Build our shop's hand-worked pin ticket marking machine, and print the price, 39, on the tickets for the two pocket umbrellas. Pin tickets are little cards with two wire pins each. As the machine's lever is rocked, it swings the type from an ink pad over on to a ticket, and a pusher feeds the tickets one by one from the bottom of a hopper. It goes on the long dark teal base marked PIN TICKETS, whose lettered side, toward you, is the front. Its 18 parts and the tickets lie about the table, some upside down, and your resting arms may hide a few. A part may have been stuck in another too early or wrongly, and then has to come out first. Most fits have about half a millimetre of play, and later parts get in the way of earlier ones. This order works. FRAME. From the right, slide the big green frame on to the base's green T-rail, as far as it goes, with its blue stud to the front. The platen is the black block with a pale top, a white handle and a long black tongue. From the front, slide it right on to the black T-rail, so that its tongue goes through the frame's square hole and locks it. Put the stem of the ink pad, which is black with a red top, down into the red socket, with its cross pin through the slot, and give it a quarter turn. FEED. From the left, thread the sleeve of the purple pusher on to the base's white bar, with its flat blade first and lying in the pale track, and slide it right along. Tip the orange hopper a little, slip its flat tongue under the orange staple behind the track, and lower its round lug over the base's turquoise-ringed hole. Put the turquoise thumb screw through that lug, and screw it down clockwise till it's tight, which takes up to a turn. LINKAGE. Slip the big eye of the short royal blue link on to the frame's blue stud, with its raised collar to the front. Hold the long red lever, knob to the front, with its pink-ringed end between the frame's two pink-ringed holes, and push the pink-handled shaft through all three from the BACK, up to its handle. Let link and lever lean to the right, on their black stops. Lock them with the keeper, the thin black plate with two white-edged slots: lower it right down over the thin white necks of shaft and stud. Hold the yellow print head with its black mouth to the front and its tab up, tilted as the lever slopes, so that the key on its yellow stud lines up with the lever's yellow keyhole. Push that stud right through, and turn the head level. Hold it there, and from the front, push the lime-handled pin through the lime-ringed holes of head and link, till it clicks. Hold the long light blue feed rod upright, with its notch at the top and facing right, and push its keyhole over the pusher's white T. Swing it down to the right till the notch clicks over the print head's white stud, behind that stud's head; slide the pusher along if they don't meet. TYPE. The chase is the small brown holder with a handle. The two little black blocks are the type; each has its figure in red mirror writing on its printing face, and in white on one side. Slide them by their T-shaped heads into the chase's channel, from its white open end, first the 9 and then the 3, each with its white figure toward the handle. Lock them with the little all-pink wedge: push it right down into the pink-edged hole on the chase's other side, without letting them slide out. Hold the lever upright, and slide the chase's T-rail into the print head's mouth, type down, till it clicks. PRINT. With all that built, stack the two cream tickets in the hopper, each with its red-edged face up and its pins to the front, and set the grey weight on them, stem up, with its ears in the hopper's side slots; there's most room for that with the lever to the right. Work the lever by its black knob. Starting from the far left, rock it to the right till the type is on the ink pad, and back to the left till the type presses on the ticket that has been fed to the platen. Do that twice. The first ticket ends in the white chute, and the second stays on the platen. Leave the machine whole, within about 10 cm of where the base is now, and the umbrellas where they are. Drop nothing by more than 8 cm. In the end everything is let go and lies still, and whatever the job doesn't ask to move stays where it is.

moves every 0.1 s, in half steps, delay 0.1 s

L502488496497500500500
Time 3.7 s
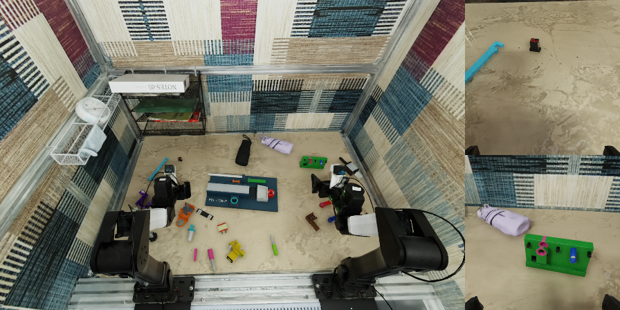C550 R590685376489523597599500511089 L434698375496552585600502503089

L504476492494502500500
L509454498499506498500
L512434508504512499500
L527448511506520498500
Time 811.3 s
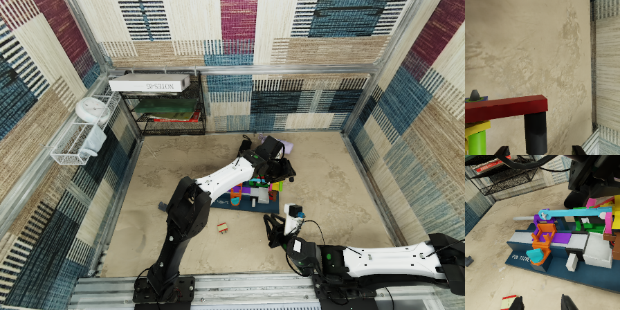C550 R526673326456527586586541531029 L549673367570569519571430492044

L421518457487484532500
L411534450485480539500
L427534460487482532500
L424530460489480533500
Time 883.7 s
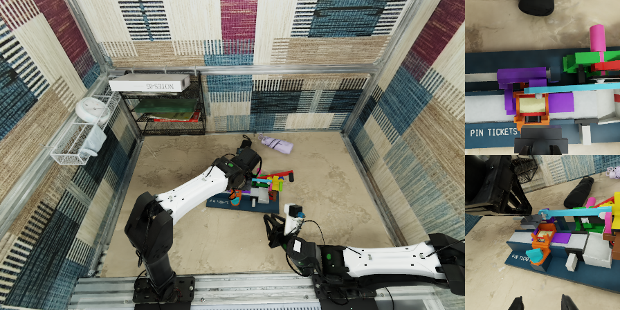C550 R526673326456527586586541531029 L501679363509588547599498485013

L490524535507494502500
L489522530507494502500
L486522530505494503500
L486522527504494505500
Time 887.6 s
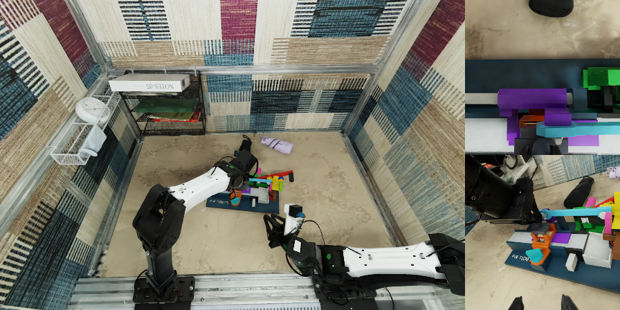C550 R526673326456527586586541531029 L499689369506587548599500488013

hold
hold
hold
hold
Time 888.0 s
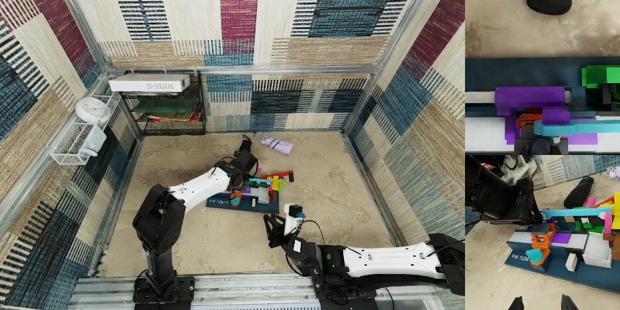C550 R526673326456527586586541531029 L499689369506588548599500487013

L498504501
L500506503
L500510503
L500514503
L498516501
L498516501
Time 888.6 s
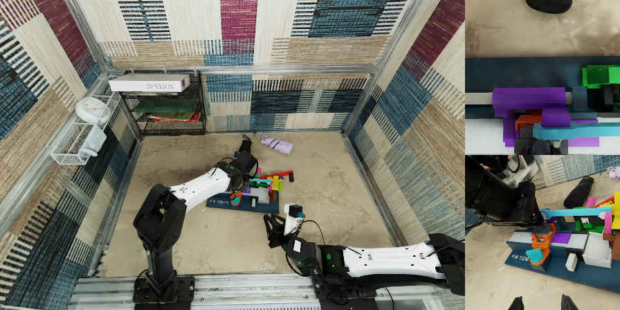C550 R526673326456527586586541531029 L499691369506588548599500487013

L498510501
L498506501
hold
hold
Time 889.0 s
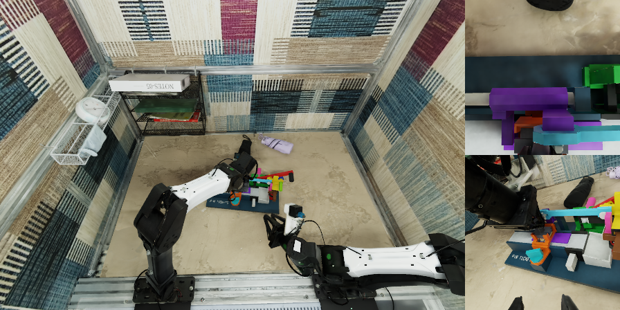C550 R526673326456527586586541531029 L499692369506588548599500487013

L498502501500498500518
L498502501500498500518
L498502501500498500512
hold
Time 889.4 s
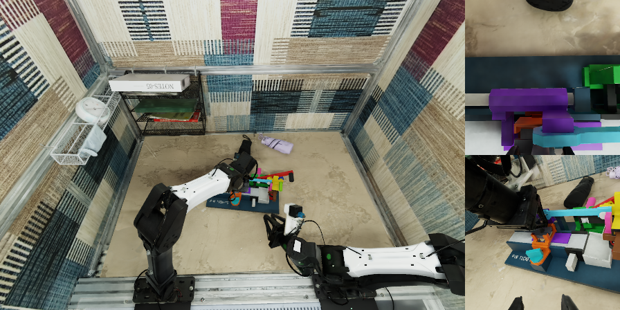C550 R526673326456527586586541531029 L499692369506588548599500487029

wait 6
R508506512499504490500 L497484490498500501500
R513512525499508483500 L492468478495500504500
R524510547496516474505 L492448475
R529506562496520467505 L496422474501500502500
R537498568492522465506 L505406475509504498500
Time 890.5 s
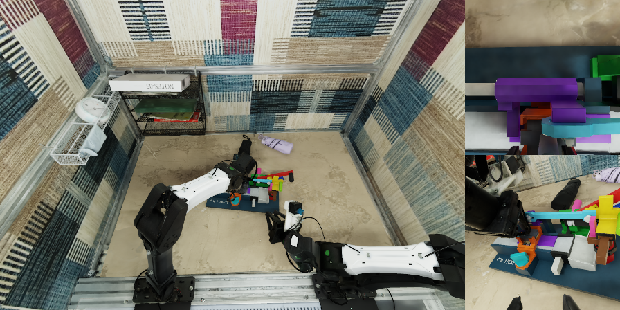C550 R530675332467531589592533523034 L497692367503590544599503488030

R542500569489520462500 L505400472513506500500
R534506550490514469500 L506416474511506501500
R539510546487514469500 L510420465515508506500
R546510548486514468500 L509422455519512507500
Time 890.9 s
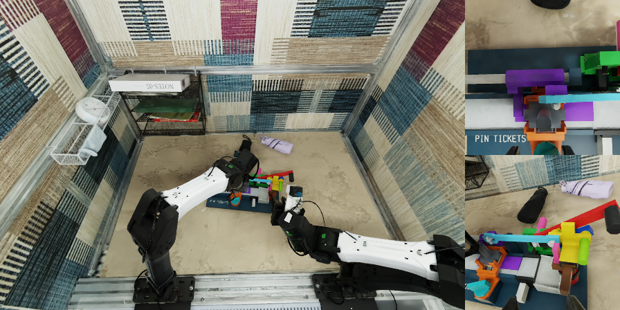C550 R537674343484539591597521509037 L499683364504588547599503486030

R539504543488512473500 L508426457518512506500
R538500539489512478506 L504420446521514506500
R533502530488510479506 L498426436523516509500
R534500534486512480500 L497432422524520513500
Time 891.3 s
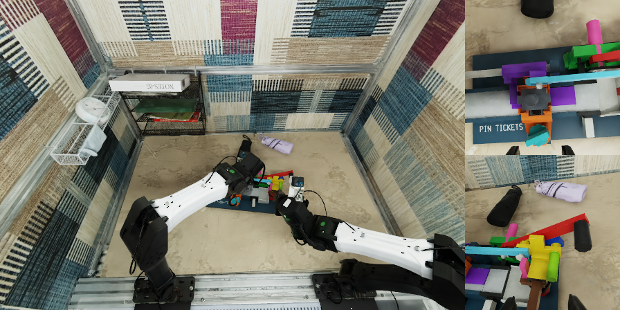C550 R544674350497544590599510499042 L502674357506584554598506479030

R534496531489512483500 L496432414526524512500
R530498527488510486500 L490432420527524511500
R527500519490506488500 L482436423530522511500
R519500516491504489500 L478440422532524510500
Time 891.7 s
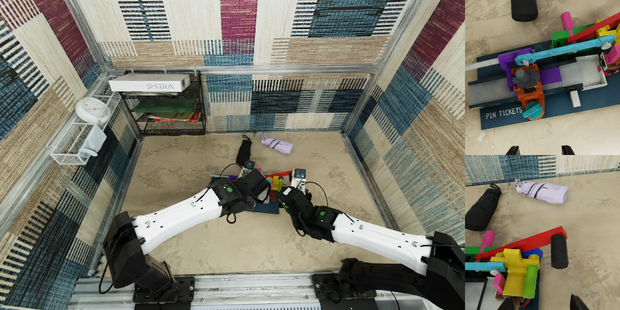C550 R550673355507548587599504490042 L503666343511577562594513467030

R516500513494504492500 L474444420533524511500
R508498509495502494500 L473450431532522510500
R502498506496500495500 L467452433535522507500
R498496504 L460456434536524506500
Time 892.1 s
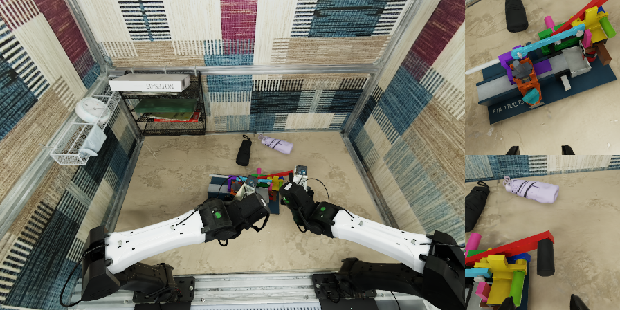C550 R552673357511550586599501487042 L502660330519569570588520457030

R497496503 L463462444532520504500
R497498503 L460456447536522499500
R497496503 L456460445540524498500
R497498503 L464470457533518498500
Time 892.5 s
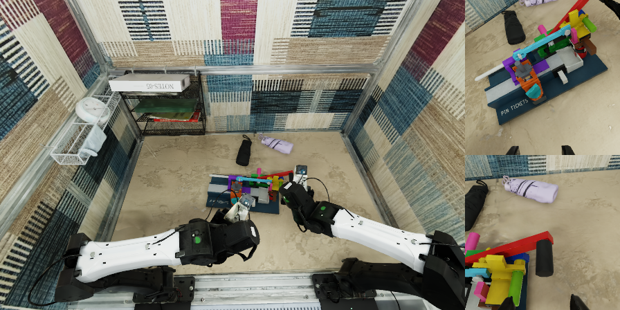C550 R552673357510550586599500488042 L496658318529558576580528448030

L459468461535518494500
L459474464535518492500
L461484470530518495500
L464484476528516490500
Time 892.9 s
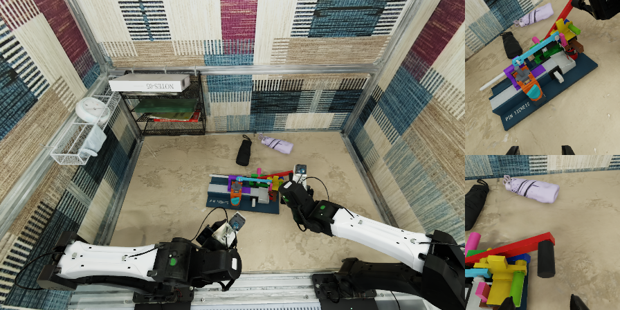C550 R552673357510551586599499488042 L491657309542547578573533440030

L469486482527514488500
L472496479525516489500
L477498482521512490500
L482496491518508490500
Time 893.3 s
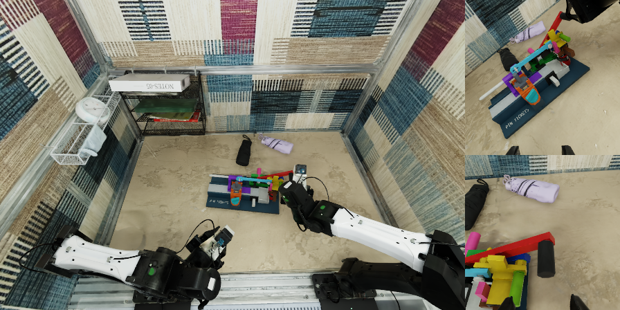C550 R552673357510551586599499488042 L487658306551537578570535438030

L485496494515506493500
L486496496512504492500
L489492496511504491500
L489494496509504492500
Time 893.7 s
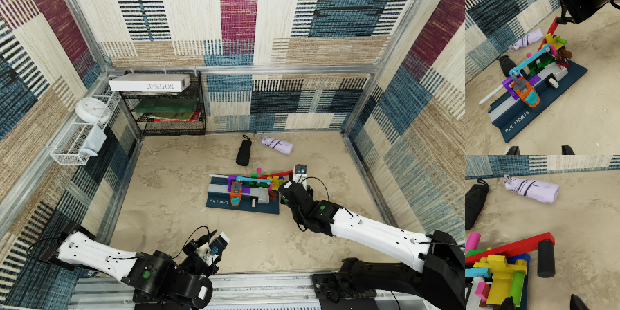C550 R552673357510551586599499488042 L485660304554533577568537437030

L489498496509504492500
L490498498508504494500
L492494499506502495500
L493488501505502493500
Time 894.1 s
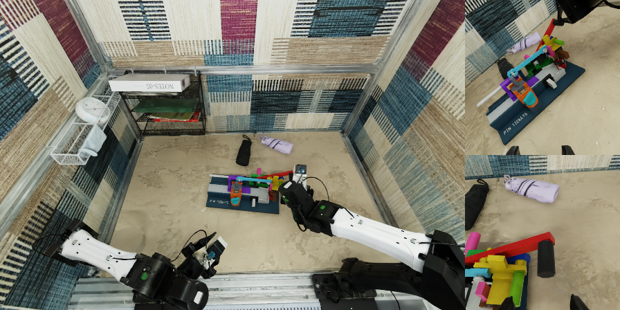C550 R552673357510551586599499488042 L484662304557531577567537436030

L496486501505500493500
L496488501503500495500
L496488501
L496488501
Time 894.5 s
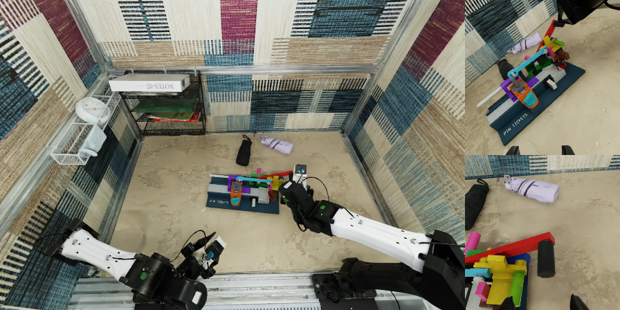C550 R552673357510551586599499488042 L484662304557530577567537436030

L497490503
L497492503
L498494501
hold
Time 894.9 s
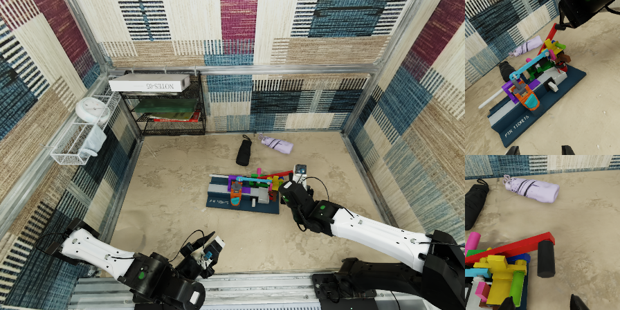C550 R552673357510551586599499488042 L484661304557528577568537436030

hold
hold
R500504513501498502500
R499510524
R503518531
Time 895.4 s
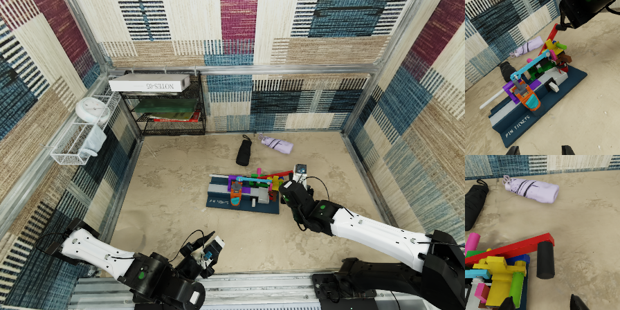C550 R553673359511550586599500487042 L484661304557528577568537437030

R500524531
R500526531
R500528528
R500526518
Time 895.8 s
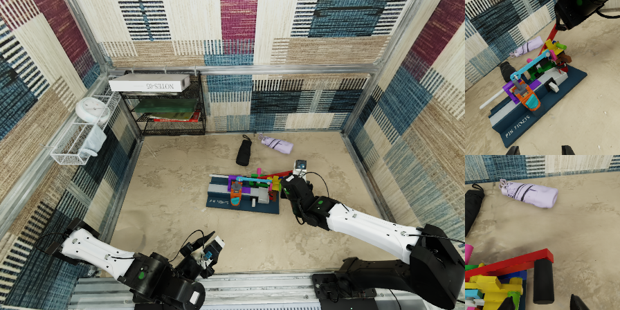C550 R554675365511550586599501487042 L484661304557528577568537436030

R499526514
R499524511
R502526512
R503528510
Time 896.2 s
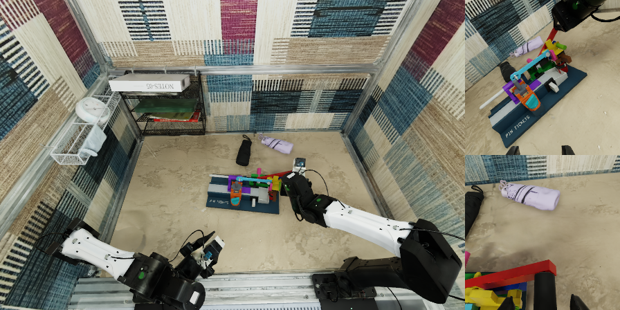C550 R554677368510550586599501487042 L484661304557528577568537436030

R502528509
R502528506496498498500
R503526503
R503522500
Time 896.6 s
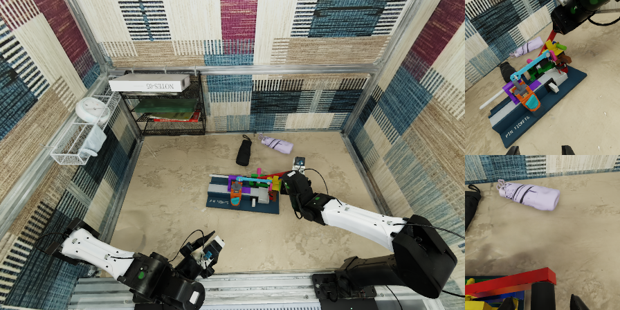C550 R555679370511550586599500487042 L484660304557528577568536436030

R502516499
R500512497
R499514496
R499514496499498498495
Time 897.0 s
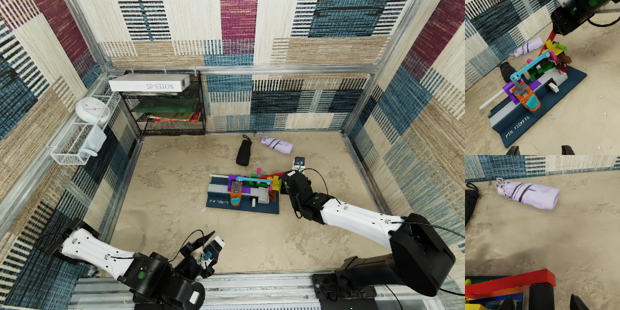C550 R555679370510550586599501488042 L484660304557528577568536436030

R500514494499498498495
R500512494499498498490
R500506497499500498490
R499500498500500500490
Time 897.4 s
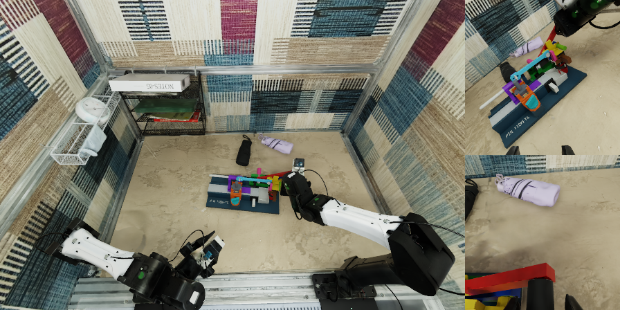C550 R555681370510551585599500488030 L484660304557528577568536436030

R500498500500500500490
R500498500500500500492
hold
hold
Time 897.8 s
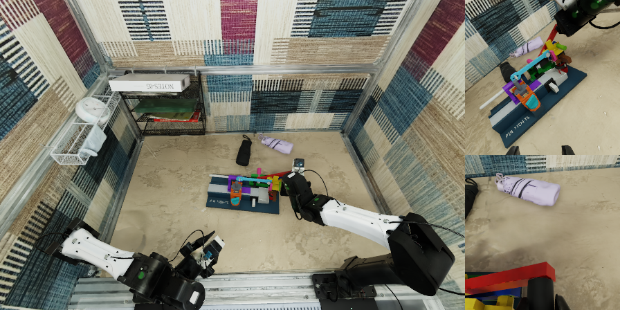C550 R555681370510551585599500488020 L484660304557528577568537436030

hold
hold
R501498502500502500495
R501498502500500500495
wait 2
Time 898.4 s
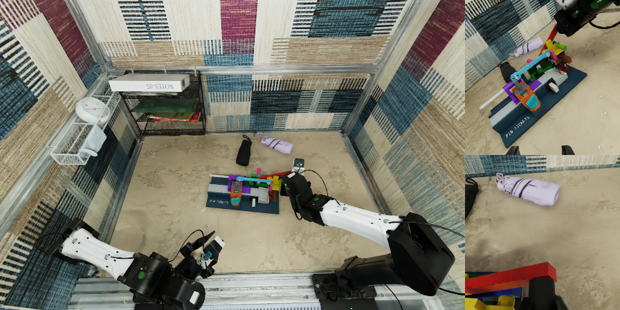C550 R555681370510551585599500488018 L484660304557528577568537436030

hold
R500498500500500500505
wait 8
R495492494499502498500
R491488489495502497500
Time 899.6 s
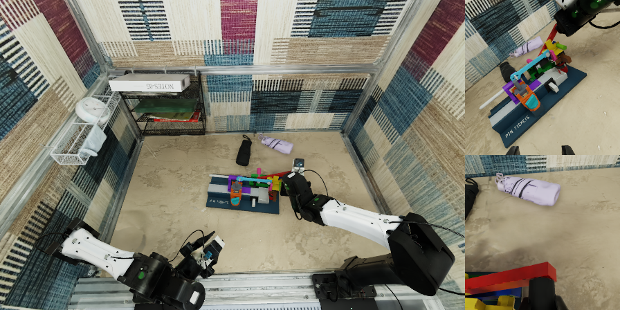C550 R555681370510551585599500488018 L484660304557528577568537436030

R479468491496504495500
R468452493
R449442496
R439442499499504498500
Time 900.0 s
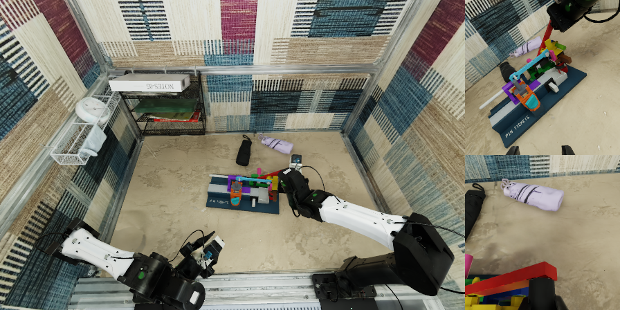C550 R549673370510551585599499489018 L484660304557528577568537436030

R432452503
R429462503
R448476500
R445484500
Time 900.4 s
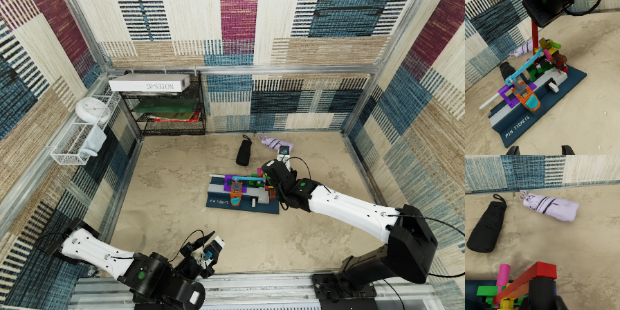C550 R537665372510551585599499489018 L484660304557528577568537436030

R439486502500504500500
R440488501
R433494502
R429500503
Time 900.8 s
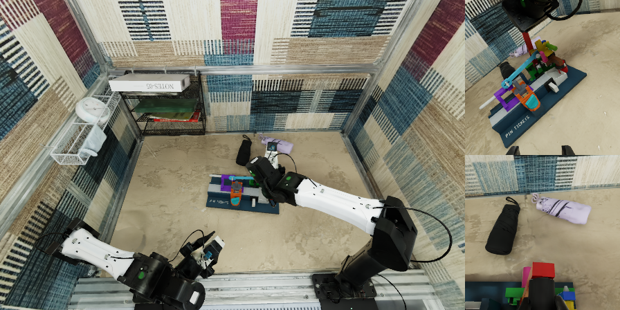C550 R528663373511551585599499488018 L484660304557528577568537436030

R434502503
R430510504
R430516504503504503500
R437516503
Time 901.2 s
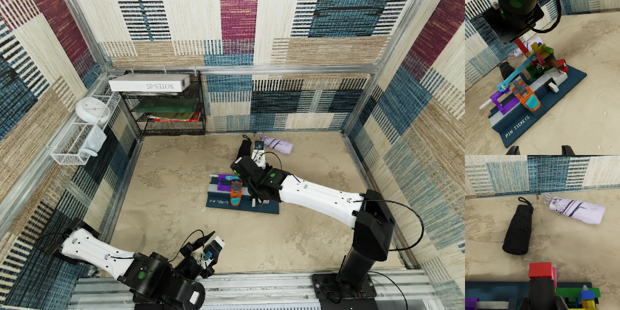C550 R516663374510552585599499489018 L484660304557528577568537436030

R434524503
R434530506
R441528505
R439540505
